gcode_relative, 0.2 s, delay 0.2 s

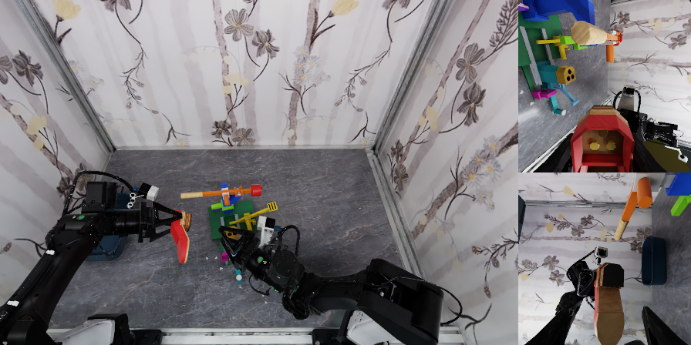R 210 26 235, 59 80 11, 8 7 -99, 66. L 249 160 244, 24 -90 -37, 4 -37 93, 49. Camera -128 -65 903, 64 0 -77, 0 -100 0

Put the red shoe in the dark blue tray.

T1 G91 G1 X9.2 Y-10.3 Z-7.9 A-7.1 B-3.9 C-0.2 S66.8
T2 G91 G1 X5.8 Y25.9 Z-8.0 A7.7 B-0.2 C2.7 S6.0
